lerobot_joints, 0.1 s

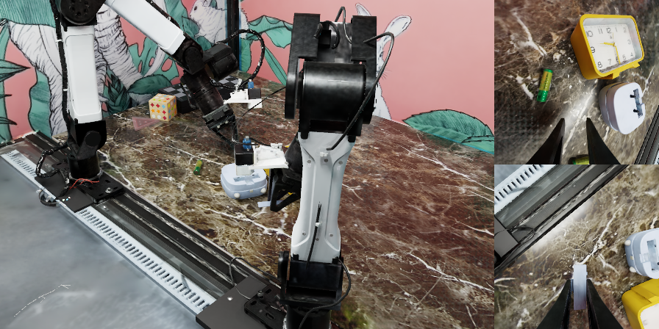R joints 35 86 54 -60 -24 -107, 150 -114 72, -28 31 -91, 65 76 6, 20. L joints -14 94 50 -27 30 13, 291 133 49, 13 -57 -81, -59 -70 40, 28. Camera -406 -567 579, 62 59 -51, 69 -73 0
{"right_j1.pos": 34.9, "right_j2.pos": 86.2, "right_j3.pos": 53.7, "right_j4.pos": -60.4, "right_j5.pos": -24.1, "right_j6.pos": -106.6, "right_grip.pos": 21, "left_j1.pos": -14.3, "left_j2.pos": 94.1, "left_j3.pos": 50.0, "left_j4.pos": -27.0, "left_j5.pos": 30.2, "left_j6.pos": 12.9, "left_grip.pos": 30}

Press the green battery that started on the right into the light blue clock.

{"right_j1.pos": 34.6, "right_j2.pos": 83.6, "right_j3.pos": 54.8, "right_j4.pos": -61.5, "right_j5.pos": -25.5, "right_j6.pos": -105.7, "right_grip.pos": 19, "left_j1.pos": -14.3, "left_j2.pos": 93.8, "left_j3.pos": 50.5, "left_j4.pos": -18.2, "left_j5.pos": 28.2, "left_j6.pos": 18.1, "left_grip.pos": 33}
